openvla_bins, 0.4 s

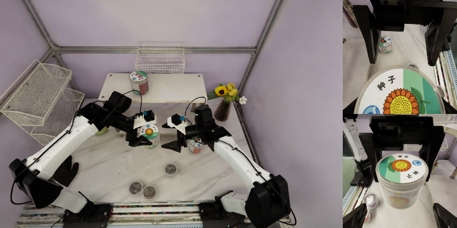R -28 92 698, -97 16 19, -1 -78 62, 91. L -92 85 694, 73 41 54, 3 77 -64, 83. Camera 885, 1 -64 -77

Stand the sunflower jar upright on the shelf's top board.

108 132 133 129 127 128 255 129 128 128 127 129 128 217
